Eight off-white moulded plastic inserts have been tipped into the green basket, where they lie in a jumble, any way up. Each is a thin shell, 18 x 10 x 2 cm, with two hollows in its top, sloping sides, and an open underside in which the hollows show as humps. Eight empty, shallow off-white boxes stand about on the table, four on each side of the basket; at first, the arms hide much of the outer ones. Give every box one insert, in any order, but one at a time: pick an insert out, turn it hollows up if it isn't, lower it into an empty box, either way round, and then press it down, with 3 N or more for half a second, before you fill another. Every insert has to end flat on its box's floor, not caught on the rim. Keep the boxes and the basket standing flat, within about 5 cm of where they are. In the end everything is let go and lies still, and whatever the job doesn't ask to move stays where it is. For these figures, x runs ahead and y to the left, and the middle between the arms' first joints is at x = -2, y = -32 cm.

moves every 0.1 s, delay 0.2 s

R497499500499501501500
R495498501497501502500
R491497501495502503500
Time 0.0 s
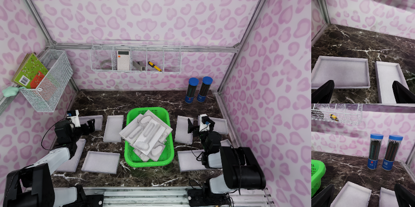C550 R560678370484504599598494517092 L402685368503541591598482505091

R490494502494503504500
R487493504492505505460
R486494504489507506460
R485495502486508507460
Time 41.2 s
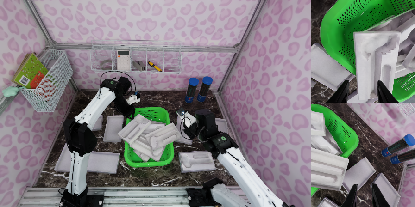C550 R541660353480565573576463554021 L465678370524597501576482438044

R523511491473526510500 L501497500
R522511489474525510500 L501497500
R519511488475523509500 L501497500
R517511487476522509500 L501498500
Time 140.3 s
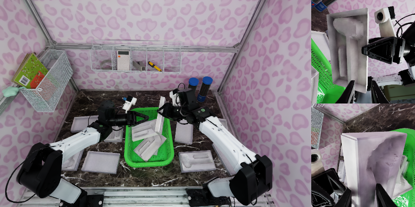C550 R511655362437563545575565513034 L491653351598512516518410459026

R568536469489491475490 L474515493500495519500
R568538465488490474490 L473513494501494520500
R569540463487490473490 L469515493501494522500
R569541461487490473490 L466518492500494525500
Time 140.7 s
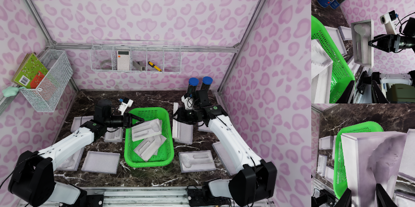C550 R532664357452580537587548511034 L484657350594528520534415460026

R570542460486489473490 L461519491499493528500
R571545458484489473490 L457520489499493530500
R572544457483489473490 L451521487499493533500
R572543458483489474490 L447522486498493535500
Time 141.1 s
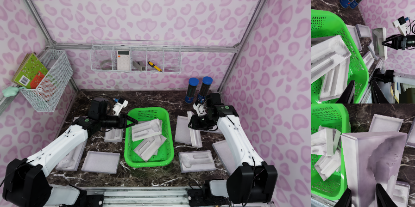C550 R555674350473592527596524513034 L475660350583549526556426462026

R571542458482489474490 L444521486498493536500
R571541459481489474490 L442520486497493537500
R567538462481490476490 L440518485497494537500
R563535466482490478490 L440516485497494537500
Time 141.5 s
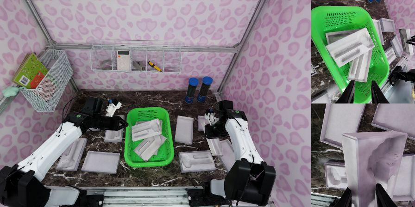C550 R578685341497599514598500518034 L461665348561573532579448467026

R554530471485491481490 L442514486497494535500
R546525475487492484490 L445512486497494533500
R535521479489494488490 L451509488497495529500
R526518482490495491490 L457506489497495525500
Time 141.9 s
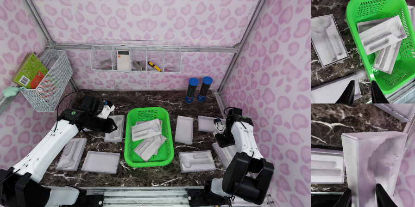C550 R595692334517599503595483525034 L446669346533589533593477471026

R515514486492497494490 L465503491498496520500
R506512487493498497490 L472502492498497516500
R501511488494500500490 L480501493498497510500
R499511487494501501490 L486500494498498506500
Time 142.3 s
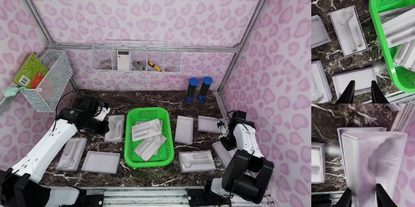C550 R602694332526597501592475530034 L437670345514594532596495474026

R498511487494501502490 L491499495499498504500
R498511487493501502490 L493499495499499503500
R497509489494501502490 L495499495
R498506492496501501490 L496499495
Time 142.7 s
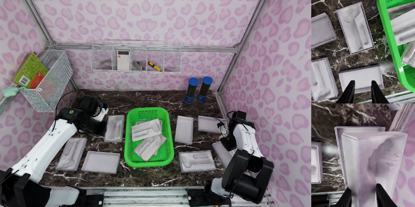C550 R603695331526597499592475530034 L435671345510594532597499474026

R498503493 L496499495
R498501496 L497498496
R499499498 L498498498
L499498499
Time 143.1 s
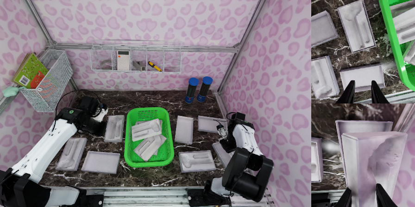C550 R602697329525597496592477531034 L434671344508595531597500475026

hold
hold
hold
hold
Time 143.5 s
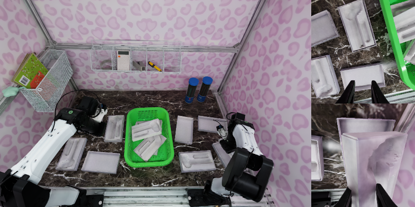C550 R602697329525597495593478531034 L433671343508595531597501475026

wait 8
R497506501502500502490
R494512501503500503490
R494513501503500504490
R496516503503500502490
R499515506505500501490
R500516507505500500490
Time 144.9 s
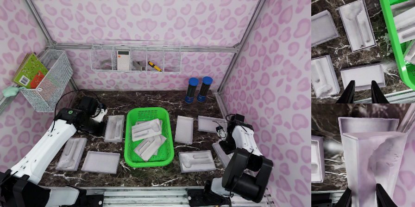C550 R601699329524597496593478531034 L433671343508595531597501475026

R500515507505500500490
R500511507505500500490
R501510508505500500490
R501510509505499500490
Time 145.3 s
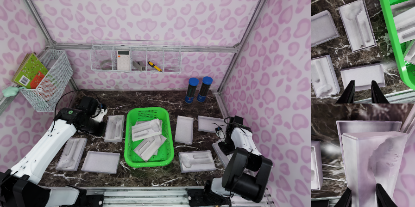C550 R602703329525597499592476530034 L433671343508595531597501475026

R501511510506499499490
R501510508505499500490
R500508506504499500490
R499505505
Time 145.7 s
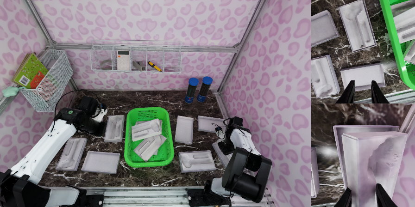C550 R602705331527596502592474529034 L433671343508595531597501475026

R499505503
R498505502
R498504502
R498503502
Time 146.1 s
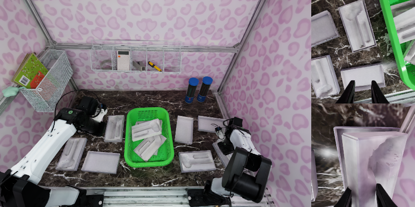C550 R602705332527596504592473529034 L433670343508595531597501475026

R499502502
hold
hold
hold
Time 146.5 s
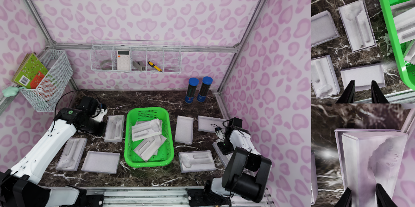C550 R602706332526596505592473528034 L433670343508595531597501475026

hold
R500502500
R500504501501500500490
R500508501
R500510502502500499490
R501507502
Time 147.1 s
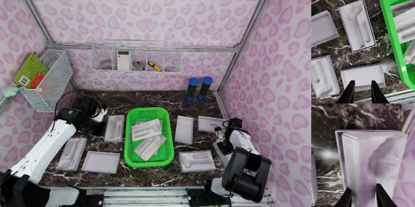C550 R602707332526596506592473528034 L433670343508595531597501475026

R502506503503500499490
R502506503503499499490
R502505502503499499490
R503504501504500499490
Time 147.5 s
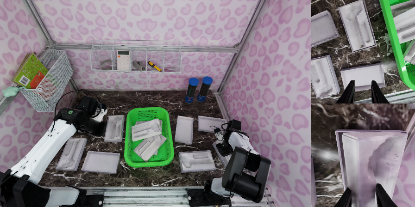C550 R602710332527596507592472528034 L433670343508595531597501475026

R503503501504500500490
R503503500505500500490
R503503500504500500490
R502503499504500500490
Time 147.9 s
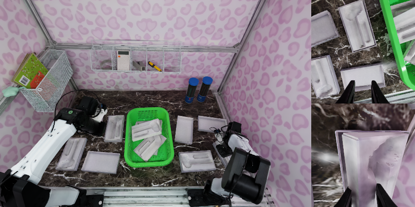C550 R602711332527596511592471527034 L433670343508595531597501475026

R502502500
hold
hold
hold
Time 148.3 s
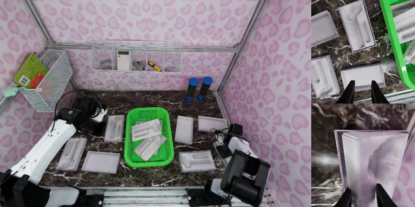C550 R603712332527595514592470526034 L433670343508595531597501475026

R500499501501500500529
R500497501500500500529
R500490501500500500525
R499484500
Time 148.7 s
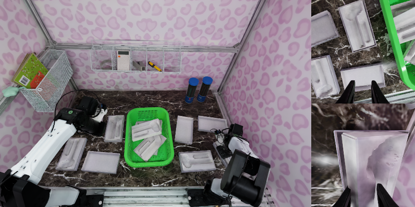C550 R603712332527595515592470526061 L433670343508595531597501475026

R503480502
R508478504
R513484505
R515491505
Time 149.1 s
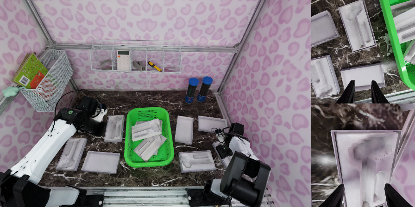C550 R604708332527595515592470526061 L433670343508595531597501475026

R512500504
R509508504
R505511505
R504512505
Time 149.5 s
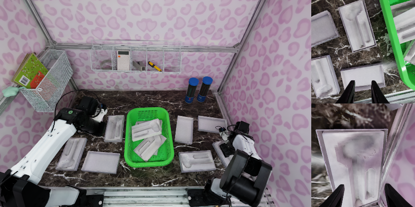C550 R607707332527595514592471526061 L433670343508595531597501475026

R502512504
R501509502
R501508503
R501508502
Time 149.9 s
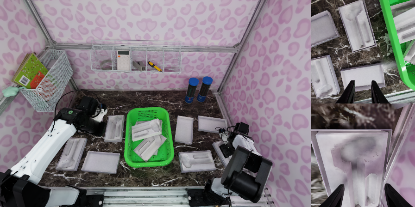C550 R608711333527595514592470526061 L433670343508595531597501475026

R501511501
R500512501
R500512501
R500512501
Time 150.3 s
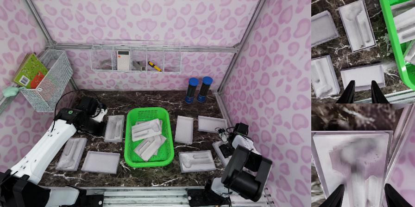C550 R608711333527595515592470526061 L433670343508595531597501475026

R500511501
R500511501
R500511501
R500511501
R500511501
R500511501
R500511501
R500511501
R500511501
R500511501
R500511501
R500511501
R500511501
R500511501
R500502501 L507501500502502502500
R500493501 L515502500503505504500
R500486501498500502500 L525503501506509507500
R500479501496501503500 L534506500508512509500
R494470508498501503500 L542509501511515513513
R486467510500501504500 L547512502513516516513
